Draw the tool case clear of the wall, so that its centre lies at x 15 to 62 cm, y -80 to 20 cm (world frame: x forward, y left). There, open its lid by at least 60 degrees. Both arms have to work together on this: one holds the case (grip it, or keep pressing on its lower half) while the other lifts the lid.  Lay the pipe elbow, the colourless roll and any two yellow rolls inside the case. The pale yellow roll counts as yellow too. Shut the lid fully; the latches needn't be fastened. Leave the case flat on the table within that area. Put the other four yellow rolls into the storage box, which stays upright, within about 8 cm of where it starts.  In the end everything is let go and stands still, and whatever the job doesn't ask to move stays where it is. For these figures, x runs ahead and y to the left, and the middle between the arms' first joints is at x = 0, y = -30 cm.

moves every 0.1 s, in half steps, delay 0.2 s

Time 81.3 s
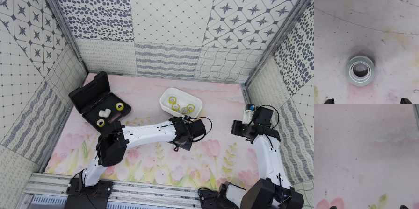C555 R602686345513583554597499477056 L530704334511595529592501461067

L503578510
L501566508
L502550504
L502542501
L502534501498502503489
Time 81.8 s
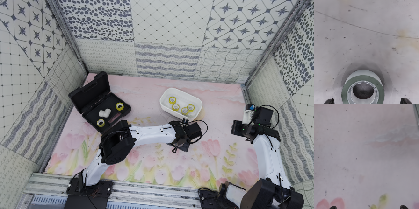C555 R602686345513583554597500477056 L529714335512595529592500461067

L500534500496502505489
L496534499495502506494
L494534498495502506500
L494530498495502506500
L497518498
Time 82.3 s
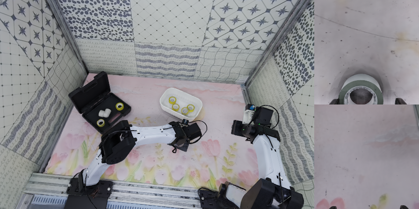C555 R602686345513583554597500477056 L530716336513595529592500460057

L498508499499502502476
L500500500500500500476
L500498500500500500487
L500498500500500500487
L500498500500500500487
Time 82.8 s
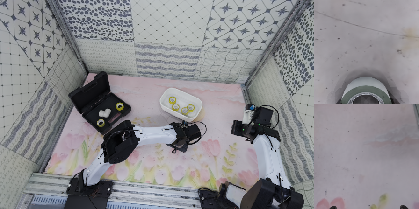C555 R602686345513583554597500477056 L530718336511596527591501460046

L500462500
L500426500
L502392501
L503368502
L497392498
L489422494
